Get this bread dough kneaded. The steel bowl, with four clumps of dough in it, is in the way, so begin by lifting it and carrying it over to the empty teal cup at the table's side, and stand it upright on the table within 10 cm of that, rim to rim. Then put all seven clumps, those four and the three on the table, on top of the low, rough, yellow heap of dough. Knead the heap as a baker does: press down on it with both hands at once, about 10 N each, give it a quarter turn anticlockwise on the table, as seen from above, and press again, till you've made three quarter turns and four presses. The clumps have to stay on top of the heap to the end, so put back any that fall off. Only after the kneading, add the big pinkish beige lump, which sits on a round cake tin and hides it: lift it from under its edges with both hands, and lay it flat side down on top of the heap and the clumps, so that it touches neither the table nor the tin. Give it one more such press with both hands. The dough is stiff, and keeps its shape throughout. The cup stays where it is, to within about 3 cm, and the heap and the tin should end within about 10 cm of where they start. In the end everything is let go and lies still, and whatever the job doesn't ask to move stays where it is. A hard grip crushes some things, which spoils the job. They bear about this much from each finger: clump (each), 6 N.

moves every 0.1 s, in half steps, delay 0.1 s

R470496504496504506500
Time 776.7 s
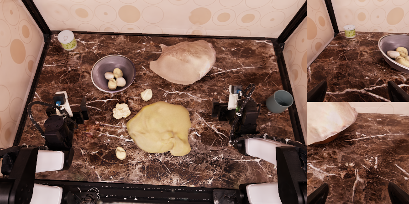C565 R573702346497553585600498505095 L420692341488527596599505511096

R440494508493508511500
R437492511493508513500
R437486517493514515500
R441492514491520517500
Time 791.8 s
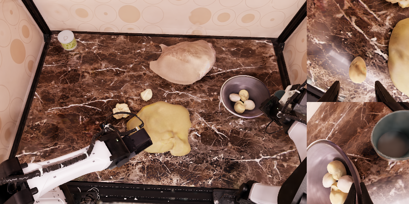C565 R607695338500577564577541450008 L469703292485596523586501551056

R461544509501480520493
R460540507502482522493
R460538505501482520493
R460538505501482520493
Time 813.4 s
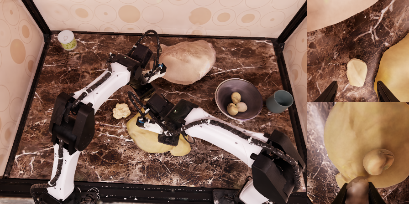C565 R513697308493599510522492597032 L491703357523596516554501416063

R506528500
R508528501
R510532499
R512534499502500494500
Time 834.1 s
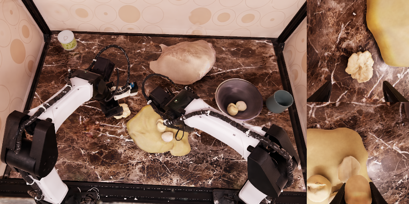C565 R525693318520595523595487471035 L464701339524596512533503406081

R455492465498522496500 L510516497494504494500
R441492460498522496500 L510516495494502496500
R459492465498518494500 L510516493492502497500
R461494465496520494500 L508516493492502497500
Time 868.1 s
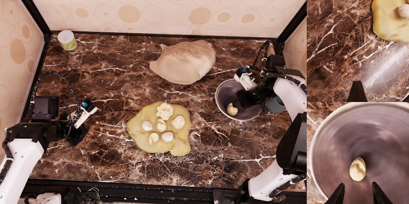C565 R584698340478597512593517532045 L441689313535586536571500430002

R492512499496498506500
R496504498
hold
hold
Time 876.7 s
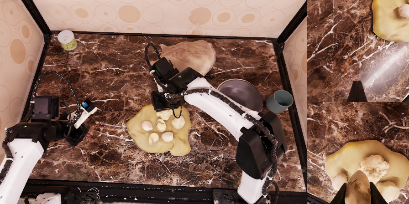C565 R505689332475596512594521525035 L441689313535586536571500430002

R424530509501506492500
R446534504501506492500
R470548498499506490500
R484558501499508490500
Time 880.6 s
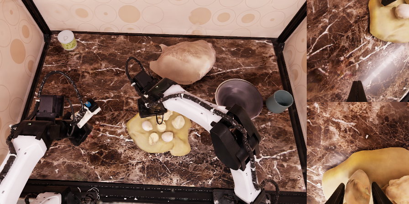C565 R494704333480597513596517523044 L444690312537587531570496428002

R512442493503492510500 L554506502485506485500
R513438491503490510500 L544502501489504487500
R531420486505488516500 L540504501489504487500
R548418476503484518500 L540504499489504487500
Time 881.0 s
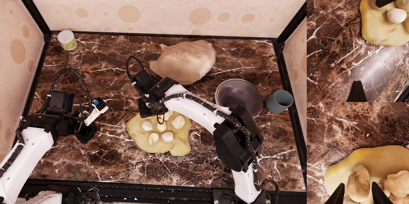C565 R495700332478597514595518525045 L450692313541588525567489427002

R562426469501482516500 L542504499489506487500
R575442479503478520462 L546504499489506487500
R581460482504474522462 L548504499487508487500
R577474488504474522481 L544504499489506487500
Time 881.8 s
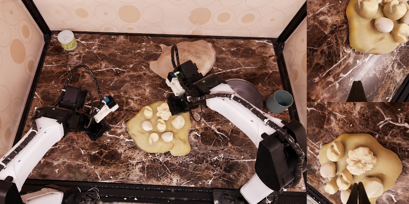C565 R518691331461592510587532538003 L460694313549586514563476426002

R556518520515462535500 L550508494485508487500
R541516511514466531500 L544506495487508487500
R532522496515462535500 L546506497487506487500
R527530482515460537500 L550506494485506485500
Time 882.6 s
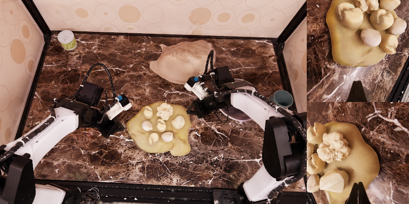C565 R534702332440580503566547558003 L472698314557582501556463426002

R481516491505490514500 L556518496483508485500
R485508493503492512500 L552522494483506485500
R487502491503494510500 L542528495487504489500
R491500489501494508500 L536530495491504491500
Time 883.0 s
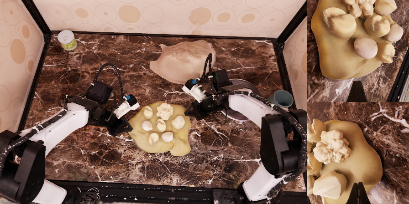C565 R532705332438578504563547561003 L479701314561579495552455427002

R491504487499496508500 L526524496493504492500
R491508487499496508500 L520520493494502494500
R493512488498496506500 L513518489494502496500
R493514490498496506500 L511520485494502496500
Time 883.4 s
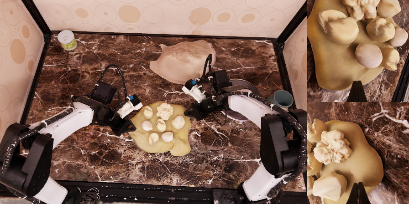C565 R532705332437578504562548562003 L481704316562578494551454427002

R497522488496496504500 L507528479492504501500
R501528484496498500500 L500538474488502503500
R508534477492498497500 L489548465485502509500
R514540471489500491500 L483552461483502513500
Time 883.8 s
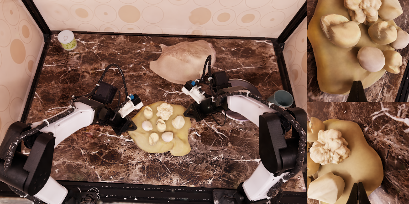C565 R532707332437577504562548562003 L482705317563578495551454427002

R520546469485500487500 L479550463483500517500
R520546467485500487500 L481544465485500515500
R524550464483500485500 L477548464485500519500
R525554462483500483500 L473550462483500521500
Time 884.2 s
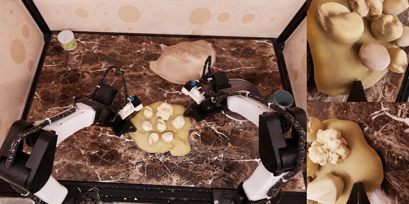C565 R532708332436577504562548562003 L481707316562578494551454428002

R527558460483500481500 L471554460483500521500
R531562458480502479500 L469556458482500523500
R533566456478502477500 L467560456482500525500
R537570453478502475500 L463562455480500528500
R535570453478502475500 L463562455480498528500
R535570453478502475500 L463560455480498526500
R535570453478502475500 L463560455480498526500
R535570453478502475500 L463560455482500525500
R535570453478502475500 L465560454482500525500
R535570453478502475500 L465560454480500526500
R535570453478502475500 L463560455480500526500
R537570453478502475500 L463560455480500526500
R535570453478502475500 L465560454480500526500
R535570453478502475500 L465560454480500526500
R535570453478502475500 L463560455480500526500
R535570453478502475500 L463560455482500525500
R535570453478502475500 L463560455480500526500
R537570453478502475500 L465560454480500526500
R535568453478502477500 L461564453480498530500
R533566456478502477500 L456568449478498532500
R531564456478502479500 L452572447478498534500
R531562458480502479500 L448576444476498536500
R529560460481502481500 L446580442477498538500
R529560460480502479500 L446580442477498538500
R529560460480502479500 L446580442477498538500
R529560460480502479500 L446580442477498538500
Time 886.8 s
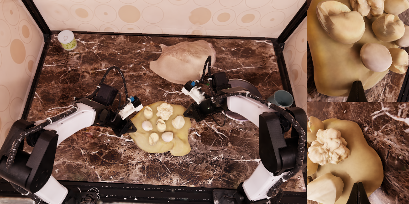C565 R532708332436577504562548562003 L481708316562578494551454428002

R529560460480502479500 L446580442475498538500
R529560460480502479500 L446580442477498538500
R529560460480502479500 L446580442477498538500
R529560460480502479500 L446580442475498538500
R529560460480502479500 L446580442475498538500
R529560460480502479500 L446580442477498538500
R529560460480502479500 L446580442477498538500
R529560460480502479500 L446578442477498538500
R529560460480502479500 L446578442477498538500
R529560460480502479500 L446578442477498538500
R529560460480502479500 L446580442477498538500
R524540470485502485500 L459554457482500527500
R517520481491500491500 L472530474489500519500
R511504489496500494500 L483510487495500510500
R506486500500500500500 L496488500500500500500
R517470491497506508500 L488474507490496495500
R529456484495512518500 L483462511479494491500
R541452459494514527500 L481464521469492486500
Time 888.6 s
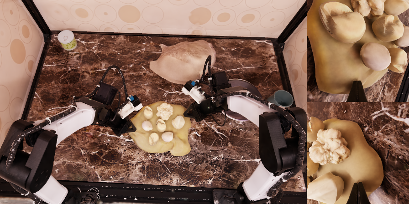C565 R532707332436577504562549562003 L480706317562578494553453429002

R550456436494516532500 L487480519463492483500
R545462427492514533500 L492500507457494483505
R527448436492510531539 L498494498453496483540
R514428449494508530539 L502476500453494481540
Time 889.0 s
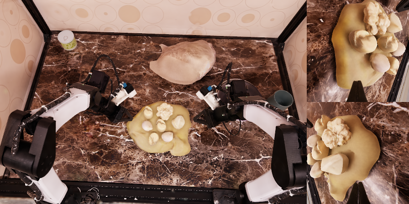C565 R541703324428569508562558552012 L478702325567573490554442438011

R493434464494508530521 L502470498452494479521
R482454469492510533500 L499476486452492479500
R485502463489514537500 L491504487448492478500
R493528462491516537500 L487520493450492477500
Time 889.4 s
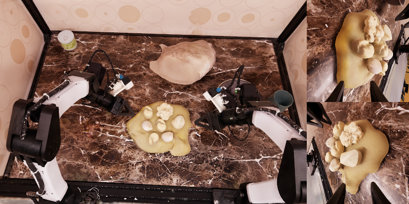C565 R541696320421560510557566548041 L477698330574565483551429451042

R500532472496516534500 L486528501456492477500
R500510494506512528500 L493516492467494480500
R498506504508512527500 L499508490469494480500
R496508502508510526500 L503504492470494480500
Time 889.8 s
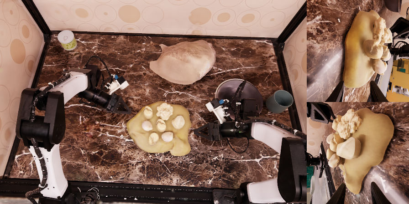C565 R541702314415551513552576540041 L474703332579556477548419466042

R496512494504510526500 L504510494470494480500
R496508496504510524500 L499512490471492482500
R492500503505508518500 L507508483475494486500
R490496507507504514500 L513504481479496489500
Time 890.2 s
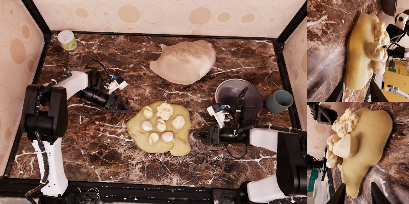C565 R541706312412544518547580537041 L474705334583550475543414474042

R487494509507502512500 L517504479481498491500
R484498505505502510500 L518508477481498491500
R482498499503500508500 L516512475481498493500
R488496497501500508500 L516512475481498493500
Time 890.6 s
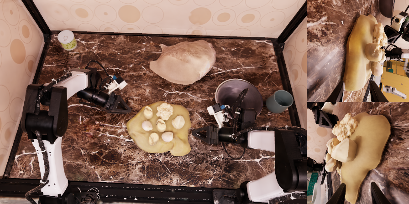C565 R539707313411541521546581538041 L474705334585547475542412476042

R494494498500500506500 L514514473482500495500
R498496496 L512512473482500495500
R498496494 L512510473484500495500
R497496492 L510510473482500495500
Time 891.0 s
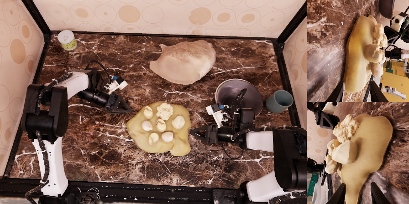C565 R538707314411540521545581538041 L475705334585547476542412476042

R497496492 L510510473482500495500
R497496492 L508508477484500495500
R498496494 L505504482488500497500
L503498488492500499500
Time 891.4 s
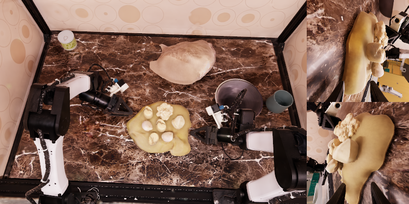C565 R538707313410539521544581538041 L476707332586544473540410480042

L502496494
L500498498
hold
hold
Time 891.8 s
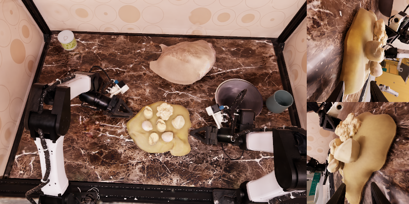C565 R538707313410538521543582538041 L476707331586543472539410483042

hold
hold
R486500503 L510502493
R470502506502500500500 L523502484
R461496513508500501500 L534500473500500500500
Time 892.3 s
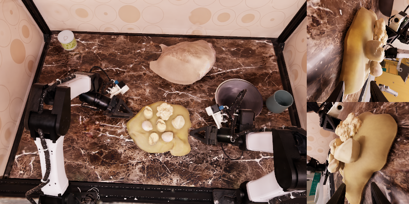C565 R537707313409538520542582538041 L477707329586542471540409485042

R464492525512502501500 L542488475502500496500
R470478534520498503500 L544476469494502494500
R477462542530494506500 L547470461483506491500
R481454541538488505500 L551462452479508485500
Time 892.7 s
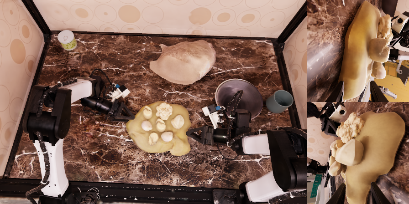C565 R534707313410537522542583536041 L478709327586543473541410487042

R481448543542486505500 L554454444477508482500
R477448544544482501500 L550454440479508481500
R475450542542480501500 L548454438482506479500
R469450536540474499500 L544452437486506479500
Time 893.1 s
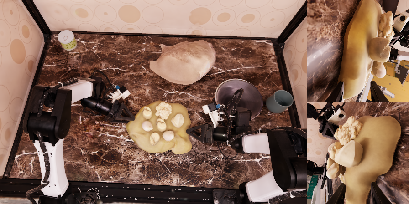C565 R535707316411539524546580540042 L478709325586542471542410490043

R460450529538470501500 L540452439492504478500
R451450522534462502500 L534450447500504478500
R443452514532456504500 L533450456508502475500
R437456511526452504500 L534448466514502475500
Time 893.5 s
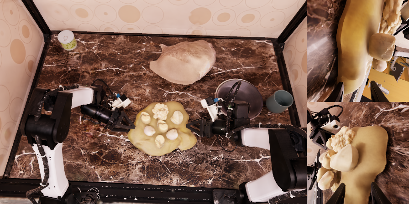C565 R535706322414545524551570549043 L479708315586539467541409497043

R434460505523450506500 L534446471522502472500
R430464497517446509500 L539446479526502470500
R427466493515446511500 L541444485530502470500
R425466487509444513500 L546444495534504468500
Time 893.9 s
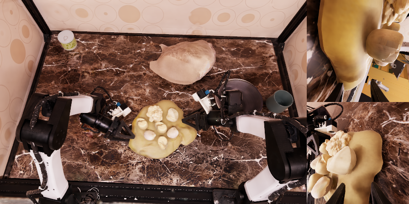C565 R531706328415550516548562562043 L479708306585539465540408496043

R424466479505444516500 L544440503538504465500
R422466474499442516500 L549440509539506463500
R421468466495442518500 L551440512543506463500
R425466459491446521500 L555440518543508461500
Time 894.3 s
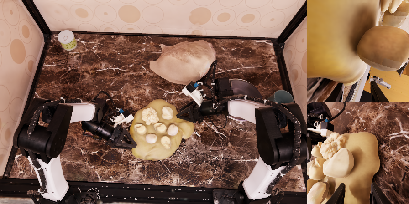C565 R525706334416554503539556574043 L481708299584539462539408493043

R424464453488448523500 L560440520543510461500
R434462443482458523500 L555440534541506461500
R439464438478464524500 L551442542541502461500
R464476448481474515500 L529458536534500471500
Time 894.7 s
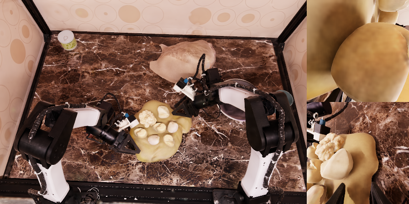C565 R521708337418557492527551581043 L484708293582539458538408488043

R485492465484482505500 L508474527527500482500
R507504479484490499500 L487484521525500490500
R526516494485494491500 L471496512522502496500
R534524502485498489500 L466504504520502503500
